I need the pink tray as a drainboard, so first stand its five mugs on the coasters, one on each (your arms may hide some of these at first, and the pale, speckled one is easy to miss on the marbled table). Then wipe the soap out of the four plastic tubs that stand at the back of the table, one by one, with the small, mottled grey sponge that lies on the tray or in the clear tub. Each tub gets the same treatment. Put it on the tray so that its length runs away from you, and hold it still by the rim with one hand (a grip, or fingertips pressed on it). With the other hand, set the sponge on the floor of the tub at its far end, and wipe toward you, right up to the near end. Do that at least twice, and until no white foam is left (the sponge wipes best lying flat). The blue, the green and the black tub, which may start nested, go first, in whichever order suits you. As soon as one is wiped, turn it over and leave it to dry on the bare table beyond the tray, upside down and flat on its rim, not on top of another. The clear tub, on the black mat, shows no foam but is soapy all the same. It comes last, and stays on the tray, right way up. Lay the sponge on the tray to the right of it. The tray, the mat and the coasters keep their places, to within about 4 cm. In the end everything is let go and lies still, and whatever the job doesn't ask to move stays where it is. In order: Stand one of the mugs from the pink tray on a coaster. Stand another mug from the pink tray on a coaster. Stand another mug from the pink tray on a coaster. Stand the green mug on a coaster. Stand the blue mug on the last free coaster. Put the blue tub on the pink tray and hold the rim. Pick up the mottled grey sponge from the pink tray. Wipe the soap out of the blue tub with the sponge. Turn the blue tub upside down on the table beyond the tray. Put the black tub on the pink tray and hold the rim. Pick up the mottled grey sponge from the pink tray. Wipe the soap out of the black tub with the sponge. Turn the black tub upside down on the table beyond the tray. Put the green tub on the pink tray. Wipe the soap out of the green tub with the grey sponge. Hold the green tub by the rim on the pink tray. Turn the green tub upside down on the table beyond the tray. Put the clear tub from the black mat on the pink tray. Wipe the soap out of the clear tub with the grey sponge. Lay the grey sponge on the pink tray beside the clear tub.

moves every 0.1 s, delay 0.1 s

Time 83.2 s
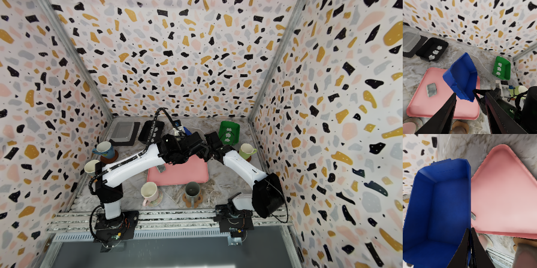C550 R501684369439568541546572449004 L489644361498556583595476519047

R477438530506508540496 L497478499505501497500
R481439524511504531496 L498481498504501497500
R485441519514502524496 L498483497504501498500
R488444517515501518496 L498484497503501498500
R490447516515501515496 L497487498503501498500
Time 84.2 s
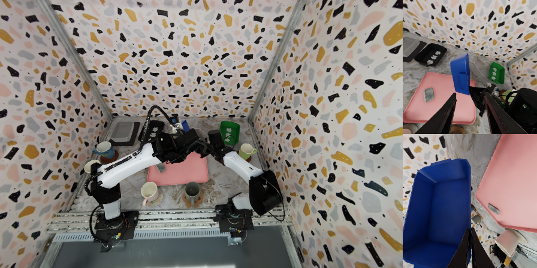C550 R495678375425548544515578440004 L488637362500551586594471517047

R496467509512500506496 L501506500
R497478506509500504496 L501505500
R499490504505500502496 L501504500
R500498502 L501502500
R500502501 L501502500
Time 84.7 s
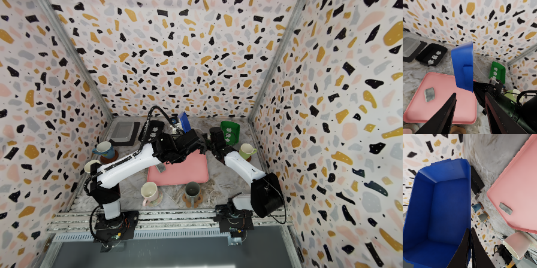C550 R494668378421538549509586449004 L487638362500551586595472517047

R500503501
R500504500
R500504500
R500504500
R500504500
R500504500
R500504500
R500504500
R500503500
R500503500
R500503500
R500503500 L500503504
R500503500 L500506509
R500503500 L498511517500502500500
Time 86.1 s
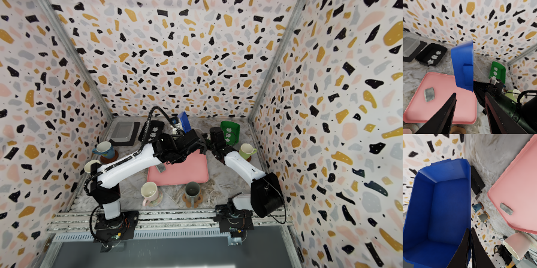C550 R494668378421537549509586450004 L488639362500551586595472517047

R500502500 L498514524500503499500
L496511526500503497500
L499502524501503495500
L503496518502503494500
L504494514502503494500
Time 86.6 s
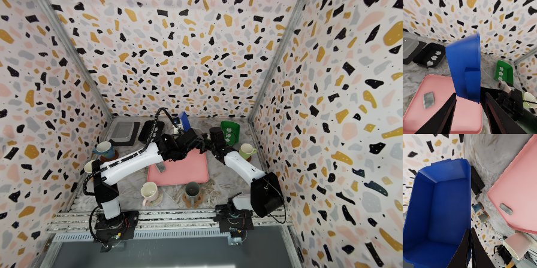C550 R494668378421538549509586449004 L486647370498552585596476516047

L503495511501503495500
L501495509501502496500
L500494506500502497500
L500494504500501497500
L499494503500501497500
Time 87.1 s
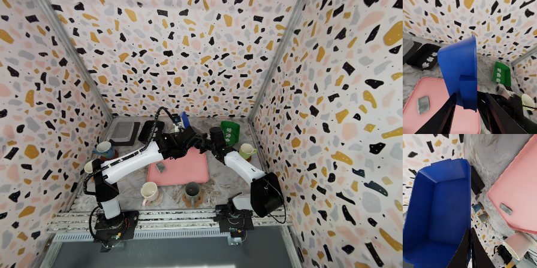C550 R494668378422538549509586449004 L487648373501551586595474515047

L499494502500501497500
L499494502500501497460
L499495502500501497460
L499495502500501498475
L499494501500501498479
